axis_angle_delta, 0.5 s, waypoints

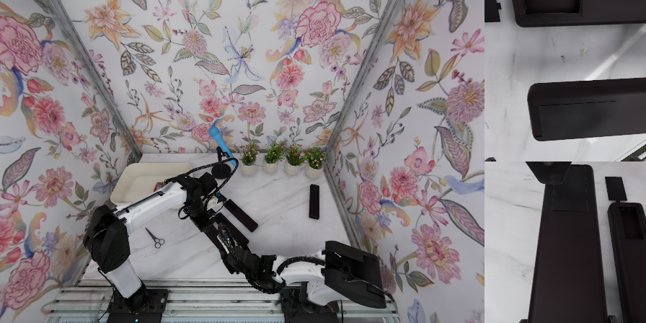R 163 -3 77, 59 58 -56, 71 -71 1, 47. L 247 98 122, -5 -5 -100, -72 -69 7, 82. Camera -112 -68 870, 68 0 -73, 0 -100 0

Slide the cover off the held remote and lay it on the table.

right position: 0.3 0.2 0.5; rotation: 0.86 -0.42 -0.30 1.6; gripper: 0.1
left position: 0.2 -0.3 -0.4; rotation: 0.88 0.45 0.14 0.7; gripper: 8.2
